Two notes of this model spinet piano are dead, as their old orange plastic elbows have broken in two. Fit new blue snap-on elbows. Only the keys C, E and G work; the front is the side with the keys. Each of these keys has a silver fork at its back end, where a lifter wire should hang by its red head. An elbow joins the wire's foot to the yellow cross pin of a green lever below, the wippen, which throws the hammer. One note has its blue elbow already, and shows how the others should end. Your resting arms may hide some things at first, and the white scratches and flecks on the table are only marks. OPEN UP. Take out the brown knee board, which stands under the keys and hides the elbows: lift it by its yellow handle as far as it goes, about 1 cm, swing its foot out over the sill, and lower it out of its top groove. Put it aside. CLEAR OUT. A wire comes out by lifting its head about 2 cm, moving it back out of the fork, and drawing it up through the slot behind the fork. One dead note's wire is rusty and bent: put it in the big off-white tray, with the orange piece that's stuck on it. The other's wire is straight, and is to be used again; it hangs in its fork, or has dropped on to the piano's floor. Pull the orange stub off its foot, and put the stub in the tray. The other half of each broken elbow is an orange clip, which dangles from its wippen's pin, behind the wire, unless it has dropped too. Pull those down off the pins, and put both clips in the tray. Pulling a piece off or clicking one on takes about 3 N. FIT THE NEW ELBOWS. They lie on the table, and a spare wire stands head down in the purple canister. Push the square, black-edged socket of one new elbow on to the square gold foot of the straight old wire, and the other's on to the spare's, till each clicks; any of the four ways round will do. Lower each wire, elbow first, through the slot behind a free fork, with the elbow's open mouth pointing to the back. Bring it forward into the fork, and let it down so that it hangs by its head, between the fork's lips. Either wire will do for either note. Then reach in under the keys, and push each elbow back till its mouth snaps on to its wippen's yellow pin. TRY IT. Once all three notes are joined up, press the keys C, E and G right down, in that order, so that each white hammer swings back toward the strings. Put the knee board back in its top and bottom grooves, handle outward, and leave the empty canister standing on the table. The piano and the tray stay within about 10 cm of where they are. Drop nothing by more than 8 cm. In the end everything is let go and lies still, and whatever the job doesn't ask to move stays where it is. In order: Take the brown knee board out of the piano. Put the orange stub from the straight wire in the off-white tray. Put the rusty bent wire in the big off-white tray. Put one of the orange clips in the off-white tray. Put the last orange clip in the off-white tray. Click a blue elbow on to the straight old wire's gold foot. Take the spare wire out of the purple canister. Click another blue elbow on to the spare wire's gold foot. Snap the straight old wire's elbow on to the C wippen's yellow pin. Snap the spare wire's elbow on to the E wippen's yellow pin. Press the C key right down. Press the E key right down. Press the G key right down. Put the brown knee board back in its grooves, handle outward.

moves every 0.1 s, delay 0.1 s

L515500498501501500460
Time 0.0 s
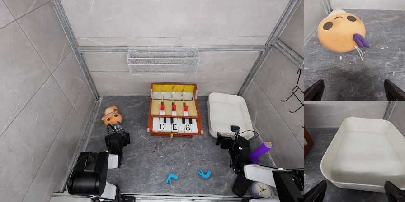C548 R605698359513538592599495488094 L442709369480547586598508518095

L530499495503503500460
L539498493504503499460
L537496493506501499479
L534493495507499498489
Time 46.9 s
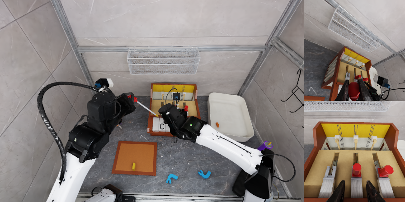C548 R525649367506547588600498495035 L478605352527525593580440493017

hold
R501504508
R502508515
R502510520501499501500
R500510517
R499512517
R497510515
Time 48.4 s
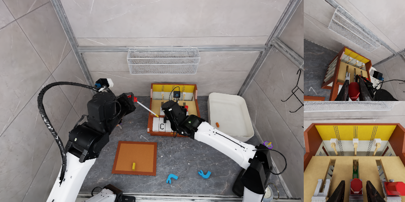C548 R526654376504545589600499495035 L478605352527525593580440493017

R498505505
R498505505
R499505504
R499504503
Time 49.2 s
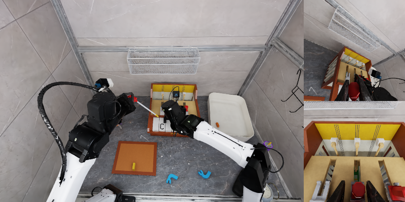C548 R526655378503545589600499497035 L478605352527525593580440493017

R501499500500500500464
R499499500500500501484
R498500498500499501484
R498499498500500501484
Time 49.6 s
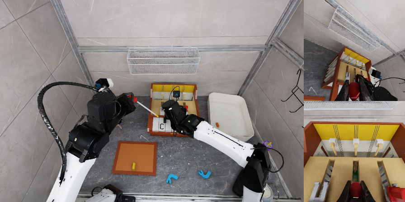C548 R526655378504545589600499496016 L478605352527525593580440493017

R499499499
hold
R501487500
R500475500
R500464501
R501457503503500501490
R503469506505500500490
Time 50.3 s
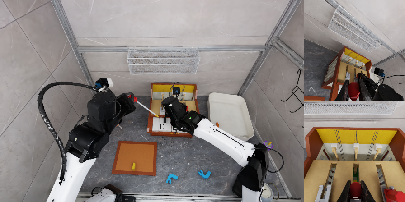C548 R526649379504545589600499496016 L478605352527525593580440493017

R503483509507500499490
R502493511507500498490
R500493511508500499490
R501490512509501500490
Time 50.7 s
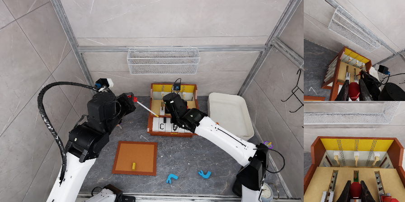C548 R526645381503542591600498497016 L478605352527525593580440493017

R501488512510501501490
R502489512510501501490
R504490510508501500490
R504489507507501501490
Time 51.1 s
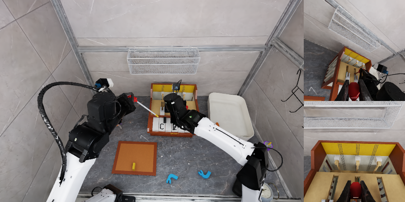C548 R525645384502536593600498498016 L478605352527525593580440493017

R503488504505502501490
R503490502504502501490
R503490501503502501490
R503490501503502501490
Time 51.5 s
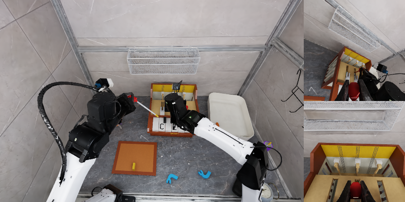C548 R525645385502534594600499498016 L478605352527525593580440493017

R503491501503501500490
R503492501
R503494500
R503496500
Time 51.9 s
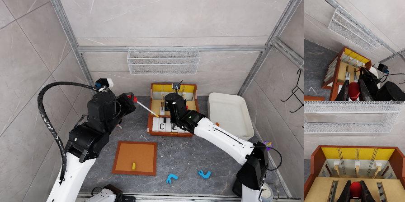C548 R526643385503532595600499497016 L478605352527525593580440493017

R502497499
R502498499
R502498499
R502498499
R502498499
R502498499
R501498499
R501498498
R501499499
R501499499
R501499499
hold
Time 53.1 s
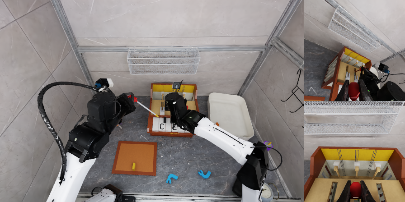C548 R526643386503531595600499497016 L478605352527525593580440493017

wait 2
R500502500
R500502500
R500494493503500500490
R501486487508501500490
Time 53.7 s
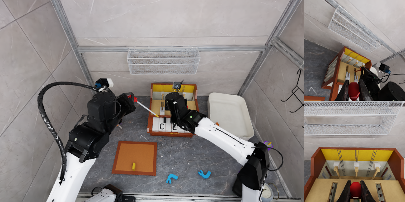C548 R526642385503531595600499497016 L478605352527525593580440493017

R500476483512501500490
R499466482516501501490
R499464485514501501490
R500466489511501502490
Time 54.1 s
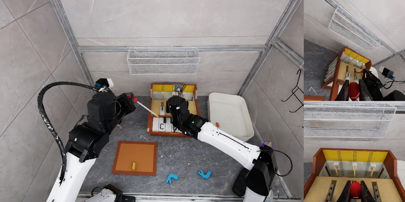C548 R527639380503523597600497497016 L478605352527525593580440493017

R500471494507502502490
R499476495504501501490
R499476494
R499473493
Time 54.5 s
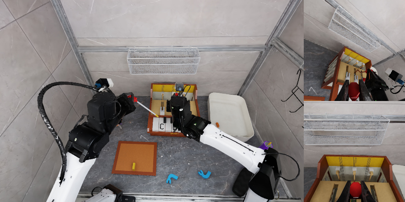C548 R527633378504518598600498497016 L478605352527525593580440493017

R499473493
R499474492
R500478494
R501479496503501502490
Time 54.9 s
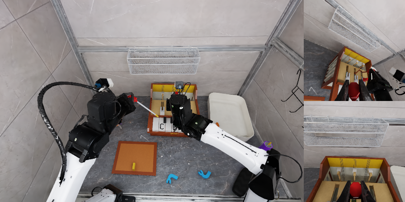C548 R527629377503519598600496497016 L478605352527525593580440493017

R502479498504502503490
R502479498504502503490
R502479498504502503490
R502479498504502503490
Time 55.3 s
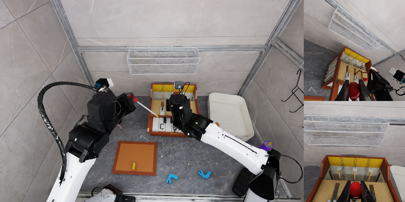C548 R526629376503520598600496498016 L478605352527525593580440493017

R502479499504502503490
R503480499505503503490
R503480500505503504490
R504481499506503504490
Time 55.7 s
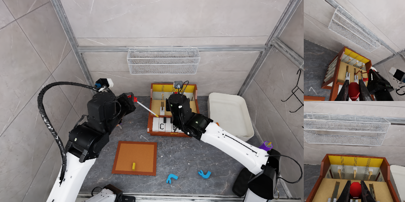C548 R526629376503521598600494499016 L478605352527525593580440493017

R504481499506503504490
R504481499506502505490
R504482499506502505490
R503489502505502505490
R503495504505502505490
R503499506505502505490
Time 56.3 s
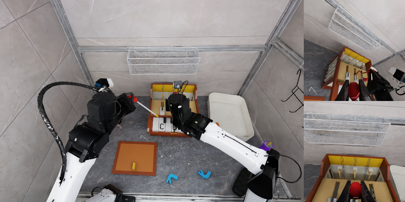C548 R526629376503521598600494498016 L478605352527525593580440493017

R503500506505502505490
R501503506505501505490
R499506506504500504490
R499509507503500504490
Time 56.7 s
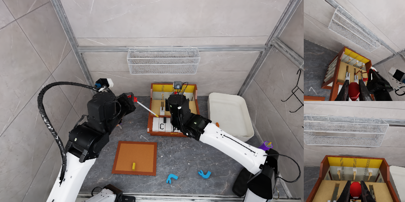C548 R526629377505518598600494496016 L478605352527525593580440493017

R498512507502499504490
R498515508501498503490
R497518509500498503490
R496518508499497502490
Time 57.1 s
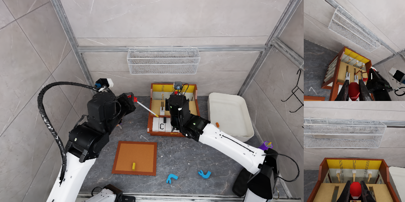C548 R526629377506516599600496494016 L478605352527525593580440493017

R496518508499497502490
R496518507498496502490
R496518507498496502490
R496518507498496502490
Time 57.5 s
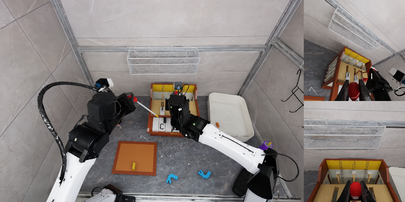C548 R526629377507515599600496494016 L478605352527525593580440493017

R495518507498496502490
R495518506497496501490
R493518504496495500490
R492518502496495499490
